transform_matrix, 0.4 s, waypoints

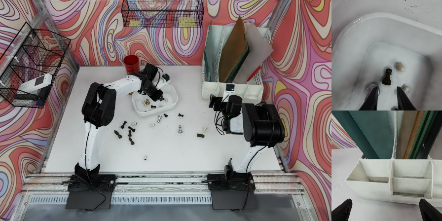R 413 -306 96, 94 6 -32, 2 -99 -11, 90. L 452 15 52, 28 -38 -88, -77 -63 3, 29. Camera -196 -28 879, 56 1 -83, 0 -100 -1
right matrix: 0.327 0.024 0.945 0.413 -0.098 -0.993 0.060 -0.306 0.940 -0.112 -0.323 0.096; gripper: 0.090
left matrix: 0.568 -0.773 0.282 0.452 -0.671 -0.633 -0.385 0.015 0.476 0.029 -0.879 0.052; gripper: 0.029

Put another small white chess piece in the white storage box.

right matrix: 0.327 0.025 0.945 0.413 -0.098 -0.993 0.060 -0.306 0.940 -0.112 -0.322 0.096
left matrix: 0.812 -0.569 0.131 0.343 -0.527 -0.811 -0.254 0.041 0.251 0.137 -0.958 0.122; gripper: 0.030
